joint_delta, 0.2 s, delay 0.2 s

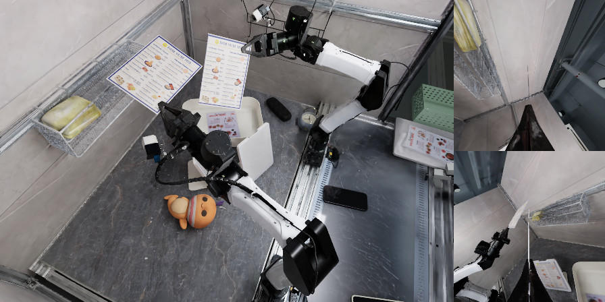R joints -7 64 69 1 -56 39, 327 -209 469, 66 74 6, 64 -53 -56, 1. L joints -25 80 66 36 -7 -83, 413 128 488, 88 -29 38, -38 7 92, 0. Camera 75 510 955, 24 -55 -80, -92 -40 0

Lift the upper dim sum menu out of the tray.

R497553592283337190499 L501500500499502500499
